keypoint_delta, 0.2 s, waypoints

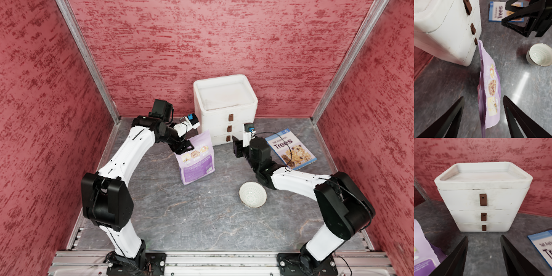R 148 684 569, -25 24 94, 97 0 26, 56. L -75 657 519, 52 78 33, 51 3 -86, 69. Camera 879, 1 77 64, 100 -1 0

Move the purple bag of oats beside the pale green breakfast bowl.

R500501500505499500496499498 L499510498501498508506495501
